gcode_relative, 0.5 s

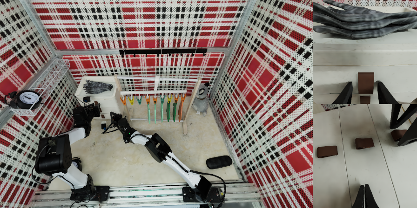R 478 273 104, 75 66 8, 8 -21 98, 0. L 485 361 192, 98 -2 -19, -2 -100 0, 36. Camera -122 -62 885, 67 1 -75, 1 -100 0

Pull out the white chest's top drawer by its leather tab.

T1 G91 G1 X0.5 Y-0.1 Z0.5 A0.2 B-0.1 C-0.1 S0.0
T2 G91 G1 X0.1 Y-0.3 Z1.1 A0.0 B-0.1 C-0.5 S0.0
